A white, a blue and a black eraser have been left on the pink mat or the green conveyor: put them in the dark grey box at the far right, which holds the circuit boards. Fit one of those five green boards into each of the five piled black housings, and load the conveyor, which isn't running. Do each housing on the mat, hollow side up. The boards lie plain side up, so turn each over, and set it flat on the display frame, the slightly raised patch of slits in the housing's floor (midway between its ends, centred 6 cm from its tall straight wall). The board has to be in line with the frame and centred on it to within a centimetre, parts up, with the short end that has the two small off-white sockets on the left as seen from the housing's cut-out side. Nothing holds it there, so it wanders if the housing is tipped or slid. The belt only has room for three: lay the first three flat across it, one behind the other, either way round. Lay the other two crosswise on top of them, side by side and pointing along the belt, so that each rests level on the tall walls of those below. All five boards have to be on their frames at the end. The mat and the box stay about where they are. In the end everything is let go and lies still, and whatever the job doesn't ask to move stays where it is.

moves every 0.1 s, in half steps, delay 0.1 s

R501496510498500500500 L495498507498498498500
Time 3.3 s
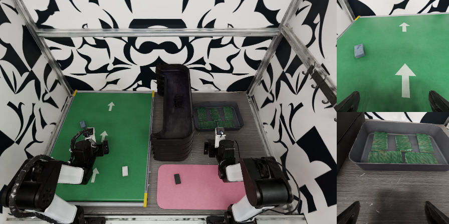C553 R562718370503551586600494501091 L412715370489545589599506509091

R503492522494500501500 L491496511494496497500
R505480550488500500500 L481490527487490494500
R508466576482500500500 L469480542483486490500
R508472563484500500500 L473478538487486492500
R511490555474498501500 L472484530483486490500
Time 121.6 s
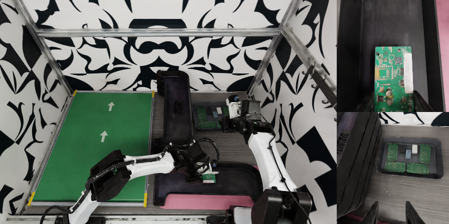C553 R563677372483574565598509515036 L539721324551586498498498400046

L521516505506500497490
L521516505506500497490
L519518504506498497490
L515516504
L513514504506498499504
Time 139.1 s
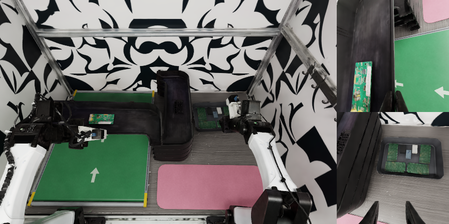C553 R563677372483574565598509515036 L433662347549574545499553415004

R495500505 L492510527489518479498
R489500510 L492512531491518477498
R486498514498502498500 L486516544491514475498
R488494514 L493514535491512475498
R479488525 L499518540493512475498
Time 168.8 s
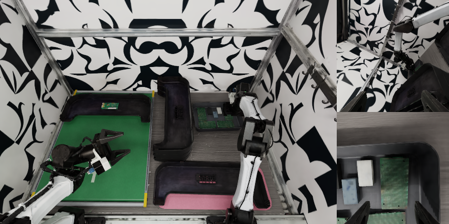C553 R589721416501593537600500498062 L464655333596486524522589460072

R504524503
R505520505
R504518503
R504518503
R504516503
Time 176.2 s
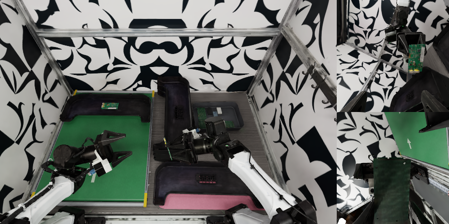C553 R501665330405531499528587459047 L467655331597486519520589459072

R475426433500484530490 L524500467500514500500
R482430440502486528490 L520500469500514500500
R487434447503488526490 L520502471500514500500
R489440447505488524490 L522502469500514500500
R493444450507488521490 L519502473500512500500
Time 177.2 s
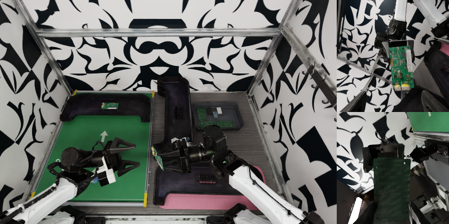C553 R493654316402512486517585451047 L475655320599486502513589456072

R503460461510492515490 L509500489500506500500
R504462467512494515490 L507502491
R506468473514494512490 L503502496
R507472477514496512490
R509472479513496510490
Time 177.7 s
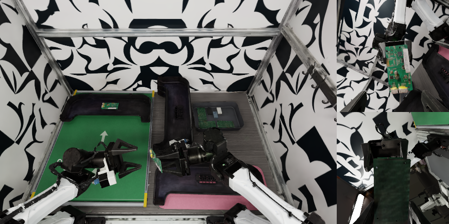C553 R492652313402509484516585449047 L477655319599486499512589455072

R509474479513496510490
R509474479513496510490
R508478481513496508490
R502486488509498505490
R499496494
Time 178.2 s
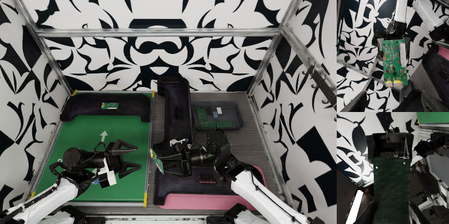C553 R493649311402506483514588454047 L477655318599486498512589455072

hold
hold
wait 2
L506498501
L512498500498502502500
L526494501494502503500
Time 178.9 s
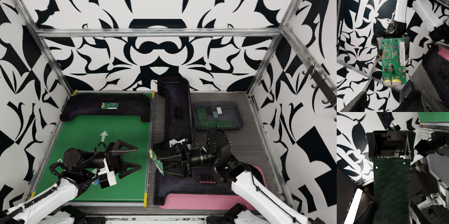C553 R493649310402506483513588455047 L477655318599486497511589456072

L539490507493502505500
L544484512493500505500
L541482519494496503500
L533488520494494503500
L525490519496494503500
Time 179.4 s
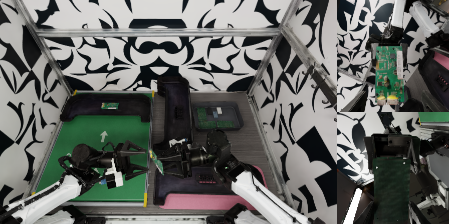C553 R493649310402506483513589456047 L484655316599489492506587452072

L520488517498494500500
L520484515500494500500
L522484515502494500500
L520482513502494498500
L516482516504494497500
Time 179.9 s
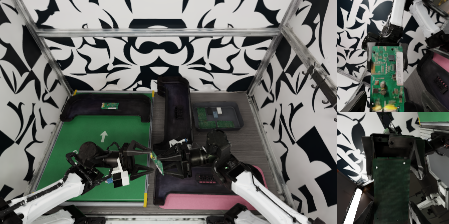C553 R493649310402506483514588455047 L488655316599490492504586450072

L514484514502494498500
L510480515504494497500
L508478513504494497500
L504480514504494497500
L504482512504494497500
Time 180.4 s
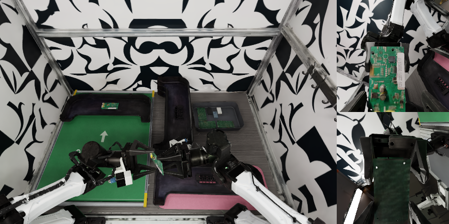C553 R493649310402506483514588455047 L490655316599490493505586449072

L504482512504496497500
L503482510
L503486508
L501492506
hold
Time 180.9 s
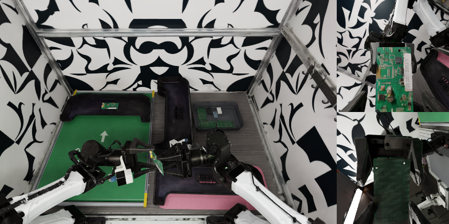C553 R493649310402506483514588455047 L491653317599489494507587451072

hold
hold
L500500502500500500468
L500500500500500500468
L500500500500500500483
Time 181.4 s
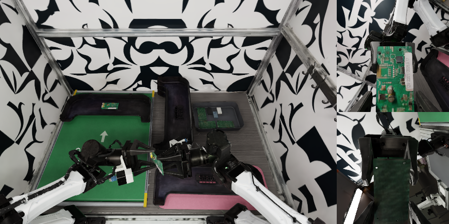C553 R493649310402506483513588455047 L491653318599490495506587451051

L498498500500498500493
L498498500500498500493
L498498500500498500493
hold
hold
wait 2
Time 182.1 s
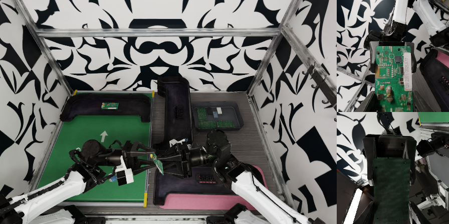C553 R493649310402506483513589455047 L491653318599490495506587451046

hold
R500500502500500500529
R500500502500500500529
R500500502500500500519
hold
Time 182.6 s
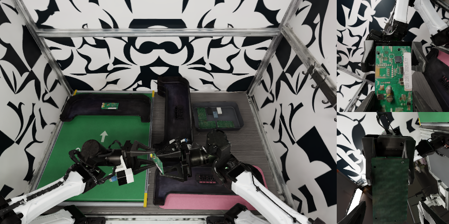C553 R493649310402506483513588455074 L491653318599490496507587451046

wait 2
R507500505 L497502496
R513502508 L496502497
R530506516 L494508499498502502490
R544508524 L492512501495502505490
R551516532504500497500 L499528506485498510504
R550524530507500495500 L507544509478494517500
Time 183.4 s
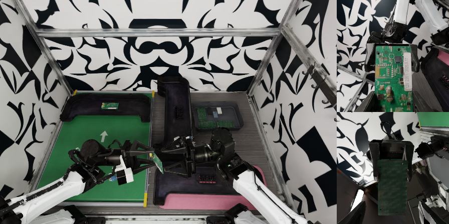C553 R498649315401506486512589455074 L490653319599490497507586450046

R539532533515502488500 L520562513469490526500
R529532536522506485500 L531574520464486531490
R519536538531510478500 L537576519464484535490
R517548538535514473500 L539580523465482539504
R520556544538516467500 L535584524463480543500
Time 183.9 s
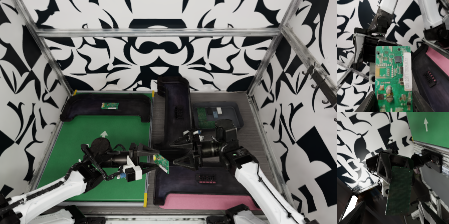C553 R504656323401516493517591463074 L494663320600505502498576435046

R527556551539516462500 L535586522463478543500
R535550554539516460500 L531586520465478543500
R540546555539514459500 L530586516463480543490
R548542554539512457474 L528584514463478543490
R552540556538510455474 L526580511463478543504
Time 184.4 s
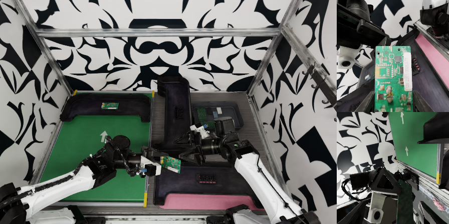C553 R509666332407537508535592480068 L501676323595531510489559420046

R558536557538510455474 L523578505463480543500
R562532556536508455487 L521580503463480543500
R566528558534508453493 L520582501463480543490
R570524557534508453500 L518582496464480545490
R574520557534506451500 L515582494464480545504
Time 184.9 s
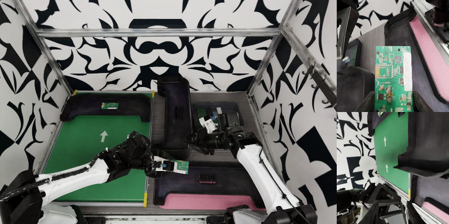C553 R520672343421557524557582495037 L507689324582556511487537408046

R578518556534506451500 L513580490463480543500
R580514556532504451500 L513580488463480543500
R582514556532504451500 L510582485464480545490
R582510556532504451500 L508576483467480541504
R584506557532504451500 L506570483469482538500
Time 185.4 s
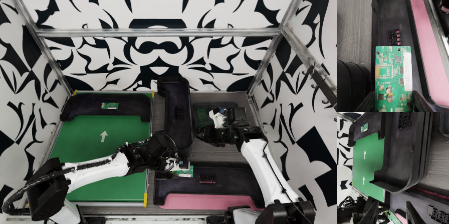C553 R534676353440570539578562507037 L512701324564577506492515401046

R585500561532504451500 L498556484476486531500
R588494567534504451500 L498544486481490525490
R583490566534502453500 L494530487488494516490
R577488560530502456500 L494522487491498511504
R566484554527502462500 L496518488493500507500
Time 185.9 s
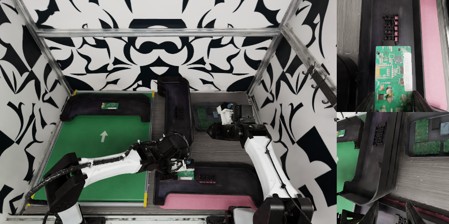C553 R549679361462577551592537513037 L512708323552585502499503400046

R546482542521502473500 L499516490495500507500
R540480539519502479500 L501516492497502504500
R537480535518502482500 L503514492497502504500
R537480535516502482500 L501514492
R533482532514502484500 L501508494
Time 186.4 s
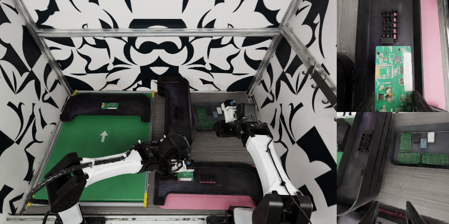C553 R556680366474577558596521516037 L512709322550586501499502400046

R528482531512502486500 L500502498498500500490
R524480527513504488500 L502500500500500500504
R524480527513504490500
R526480527513504490500
R526482527513504490500
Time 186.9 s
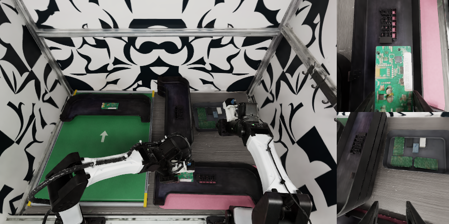C553 R560679369479576561598514516037 L512710322549587500499501400046

R519484524509502493500
R515486518507502495500
R510486517506502497500 L500500500500500500490
R510484515506502497500
R510484515506502497500 L500500500500500500504
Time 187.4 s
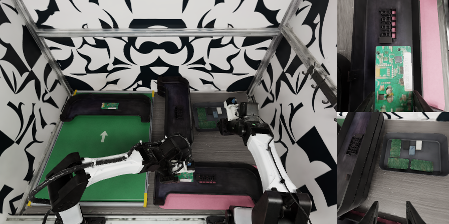C553 R561679370481576562598511516037 L512710322549587500499501400046

R510484515506504499500
R508486513506504499500
R505490509
R503494506
R501496504
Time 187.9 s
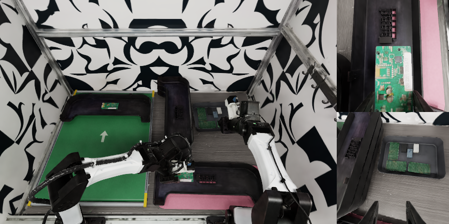C553 R563678371483575564598509516037 L512710322549587500499501400046

L500500500500500500490
hold
L500500500500500500504
hold
L512504500500500500490
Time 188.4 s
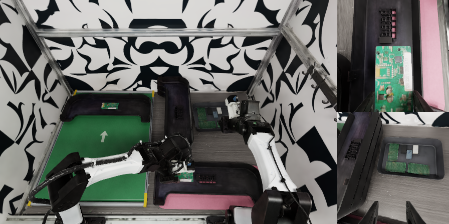C553 R563677372483574565598509516037 L512710322549587500499501400046

L523508503
L549516506498500498504
L568522509
L564520508500500498490
L566520509
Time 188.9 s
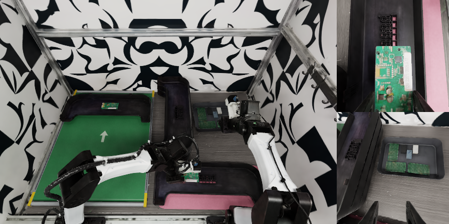C553 R563677372483574565598509515037 L520713322549587499498500400046

L570520511501498496504
L579522516
L556518511500498498490
L546518510
L538516509500498498504
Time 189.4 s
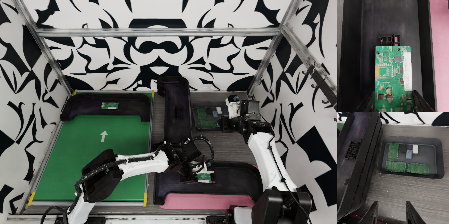C553 R563677372483574565598509515037 L534718323550587498497499400046

L538518509
L531520504500498500490
L523522503
L516518502502498502504
L513518504
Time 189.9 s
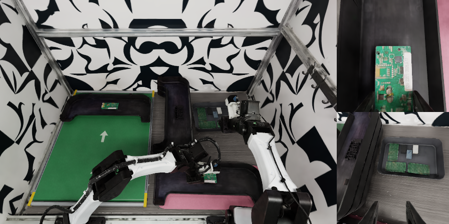C553 R563677372483574565598509515037 L540722324550586498498499400046

L511516505502498500490
L509516505
L509518507502498498504
L509512507
L509508507502500498490
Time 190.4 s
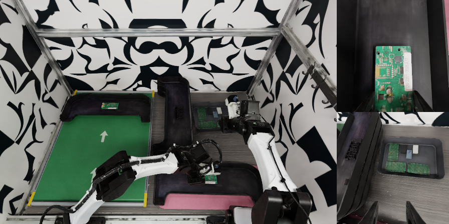C553 R563677372483574565598509515037 L541725324549587497498498400046

L507506505
L507504505
L504504503502500498504
L505504505
L505504505502500498490
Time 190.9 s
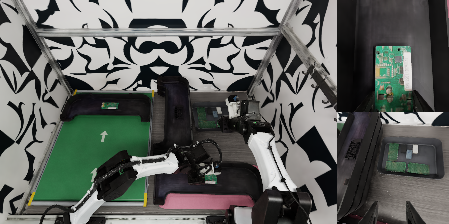C553 R563677372483574565598509515037 L542725324549587498498498400046

L503504504
L503502504502500498504
hold
L498502502502500500490
L496504501
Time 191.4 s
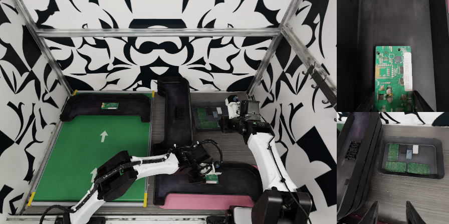C553 R563677372483574565598509515037 L543725325551586498498499400046

L494506499500500502504
L494506499
L494506499500500502490
L494506499
L496504499500500502504
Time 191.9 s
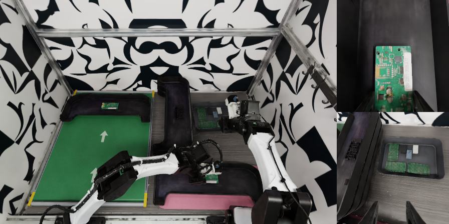C553 R563677372483574565598509515037 L543725325551586499498500400046

hold
L500498500500500500490
hold
L500498500500500500515
L500498500500500500515
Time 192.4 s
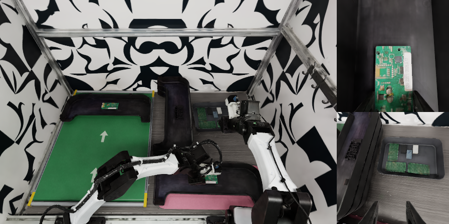C553 R563677372483574565598509515037 L542726325550586499498500400048

L500498500500500500511
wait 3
L500492500
L500486500
L500470498
L499454496502500500500
L502432488512500498500
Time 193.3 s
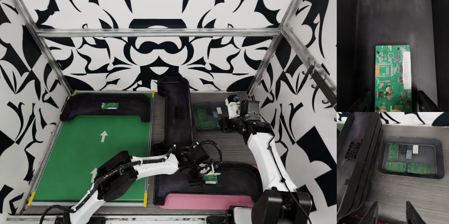C553 R563677372483574565598509515037 L542726324549587498499499400060

L505412479521500493500
L509402462535502489500
L508406453543502486500
L509434448548500483472
L514456452552498483472
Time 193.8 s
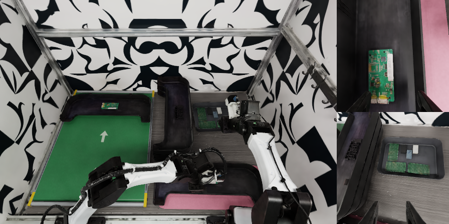C553 R563677372483574565598509515037 L541717316550586510495514401054

L513466478540496485485
L517464488536496481500
L520456495534496479500
L517454494534496479500
L519452491526498480500
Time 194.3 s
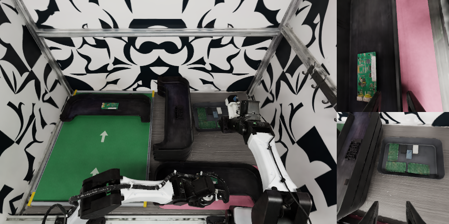C553 R563677372483574565598509515037 L541719307552581526494535406033

L519454489522498481500
L516458496518496483500
L512460498516496484500
L511462494514498484500
L509466493512498486500
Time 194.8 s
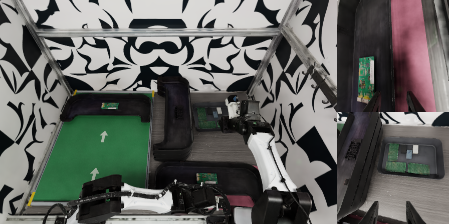C553 R563677372483574565598509515037 L543719304555576534495544410033

L509466495510498487500
L511466494508498487500
L511466494504500487500
L511468492503500490500
L511468492503502490500
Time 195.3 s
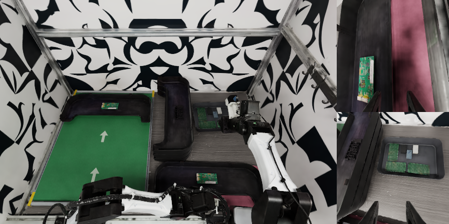C553 R563677372483574565598509515037 L543720303556574538496548412033

L511468492503502490500
L511468492503502490500
L511468492503502490500
L511468492501502492500
L511472492501502492500
L509480495501502494500
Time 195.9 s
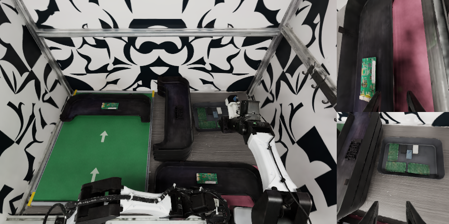C553 R563677372483574565598509515037 L543717303558572539497549413033

L506490499
L499502504
L497506504
L497506504
L497506504
L497506504
L497506504
L497506504
L498504502
L498504500
L498504500
L499508504
L501512506
L504520514
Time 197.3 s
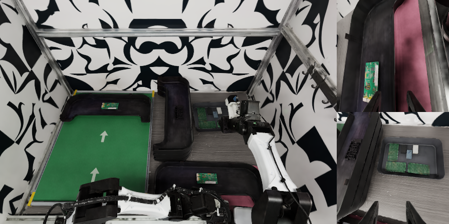C553 R563677372483574565598509515037 L544715302560570538498550413033

L509530519
L509540525
L513546524
L515540520
L516528514
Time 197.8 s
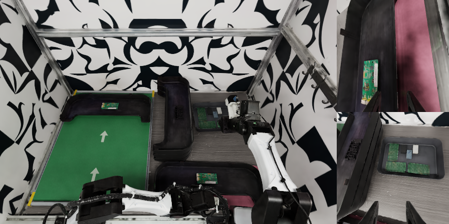C553 R563677372483574565598509515037 L544719305558572538496550413033

L516520512
L516520512
L514526514
L512528513
L510528511
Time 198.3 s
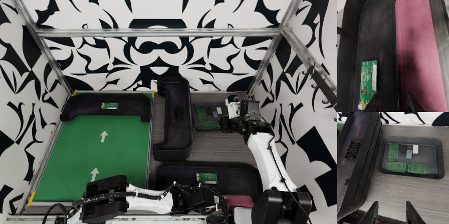C553 R563677372483574565598509515037 L545722307559571538496550413033

L509524509
L509520509
L507520507
L507520505
L507520505
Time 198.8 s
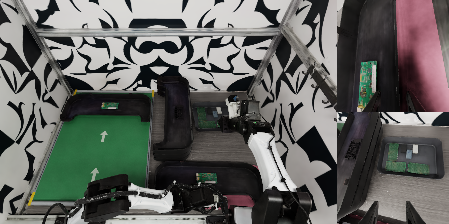C553 R563677372483574565598509515037 L545723308559571538497550413033

L507520505
L504516503
L504506503
L504498503
hold
